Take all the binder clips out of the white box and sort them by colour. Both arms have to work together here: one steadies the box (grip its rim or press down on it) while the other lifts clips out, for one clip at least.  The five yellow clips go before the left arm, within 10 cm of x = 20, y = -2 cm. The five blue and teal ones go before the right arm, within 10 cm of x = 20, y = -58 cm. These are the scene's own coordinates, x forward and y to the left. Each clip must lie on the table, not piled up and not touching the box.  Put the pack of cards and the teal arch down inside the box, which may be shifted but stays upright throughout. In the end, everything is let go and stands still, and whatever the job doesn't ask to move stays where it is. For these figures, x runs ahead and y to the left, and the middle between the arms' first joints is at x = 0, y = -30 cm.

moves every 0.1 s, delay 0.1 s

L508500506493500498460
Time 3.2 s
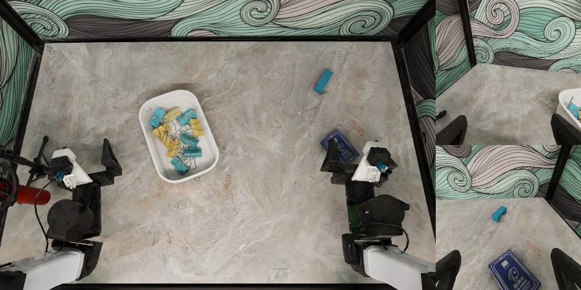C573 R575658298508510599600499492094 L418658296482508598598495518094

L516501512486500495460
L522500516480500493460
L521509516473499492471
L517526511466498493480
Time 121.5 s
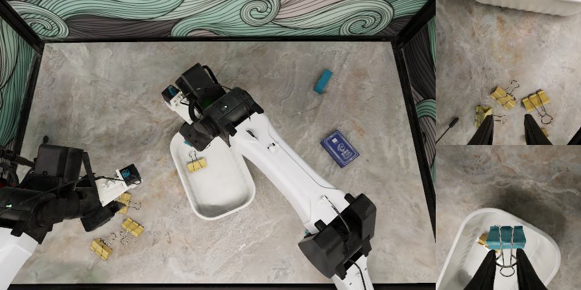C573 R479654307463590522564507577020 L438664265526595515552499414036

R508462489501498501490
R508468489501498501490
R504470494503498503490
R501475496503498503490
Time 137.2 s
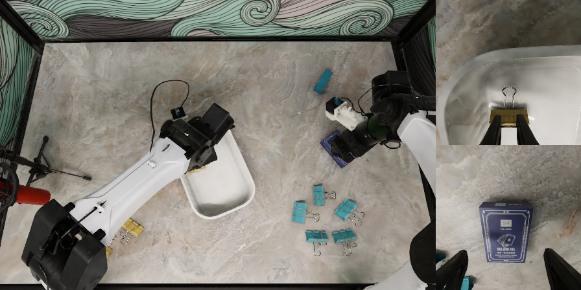C573 R578679303494600507581501558079 L479678295490597520593502536019

R501516496498502499500 L502458503
R501516494497502499500 L500459500
R501515493497501499500 L499461498
R501514494497501499500 L500458499
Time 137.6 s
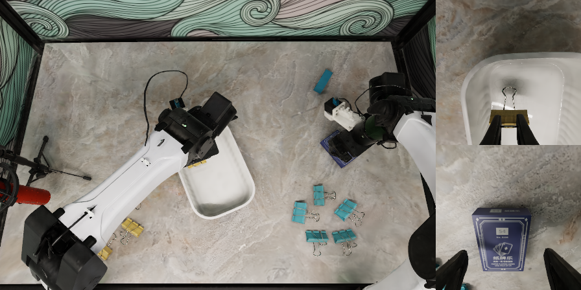C573 R578682304494600508581500558079 L479669296490597520593502536019

R501514493497501499500 L500461500
R501513493497501500500 L499472498
R500513492497501500500 L499477497
R500512492497501500500 L500478499
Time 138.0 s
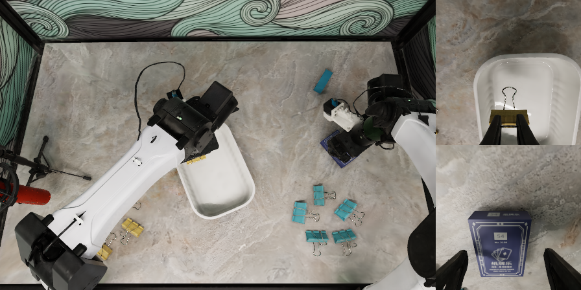C573 R578683304495599509581499558079 L479662296490597520593502536019

R500512492496501500500 L501477501
R501512492496501500500 L502480501
R501512492496501500500 L501484500
R500511493497501500500 L501484500
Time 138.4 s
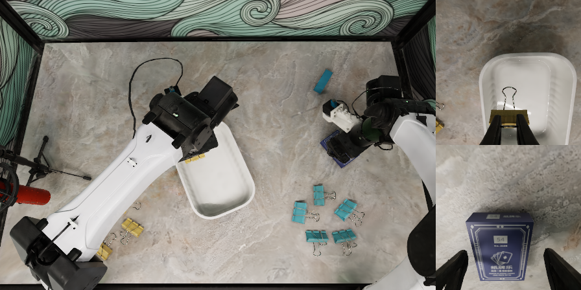C573 R578685304495600508581500558079 L479657296490597521593502536019

R500511492497501500500 L502484501
R500511492497501500500 L502487501
R500510492497501500500 L502491501
R500509492497501500500 L502494501
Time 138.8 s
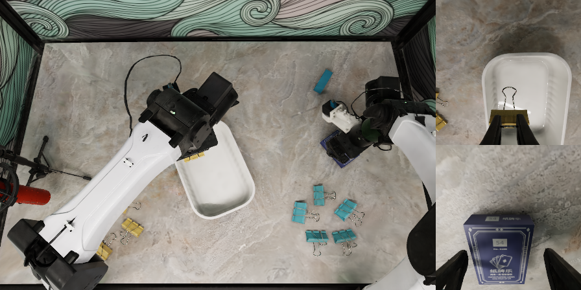C573 R578686304495599509581499558079 L479654296490597521593502536019

R500508491496501500500 L502495502
R500508491496501500500 L503494503
R500508491496501500500 L503494502
R500507492497501500500 L502496502
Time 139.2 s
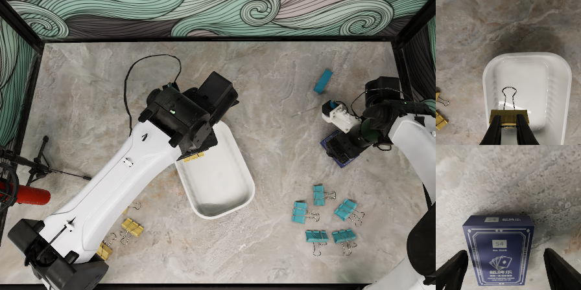C573 R578686304495600508581500558079 L479653296491597521593501536019

R501505494
R501502498
hold
hold
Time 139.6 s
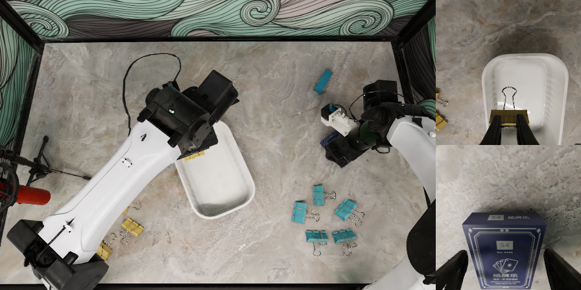C573 R578688302495600506582501557079 L479653296491597521593501536019

hold
R501500501500500500460 L489494492501502500490
R501499501500500500460 L478489484502503500490
R501499501500500500460 L478488485503503500490
R500499501500500500460 L474481484505503498490
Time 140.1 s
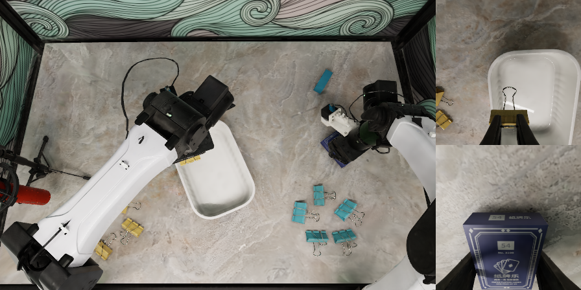C573 R578688302495600506582501557057 L474654292488598518594505535019

R500499501500500500460 L473482484507504497490
R500499501500500500460 L465489477506504499490
L463492477506504499490
L465494479507504499490
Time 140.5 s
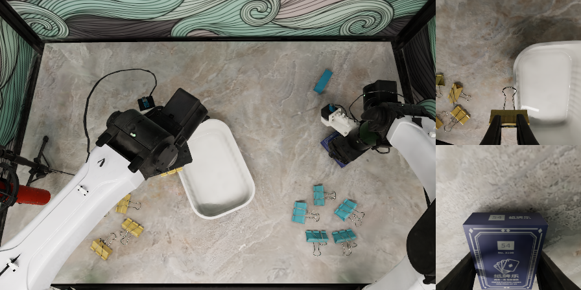C573 R578688302495600506582501557057 L464651284490597521595503532019

L465497480507505499490
L477498488506504499490
R500491501 L477499488506504499490
R500483501 L475502486506505499490
